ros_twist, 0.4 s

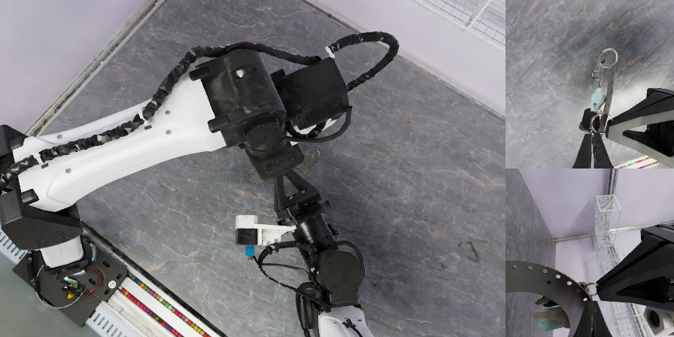R 331 66 175, 49 87 12, 5 -17 99, 2. L 340 92 200, 17 -5 -98, -47 -88 -3, 1. Camera 169 7 769, 22 16 -96, 58 -81 0

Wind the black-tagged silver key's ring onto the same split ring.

right_twist: {linear: {x: -0.001, y: -0.001, z: 0.000}, angular: {x: 0.00, y: -0.01, z: 0.00}}
right_gripper: {position: 0.000}
left_twist: {linear: {x: 0.002, y: -0.002, z: 0.013}, angular: {x: 0.02, y: -0.01, z: 0.01}}
left_gripper: {position: 0.000}
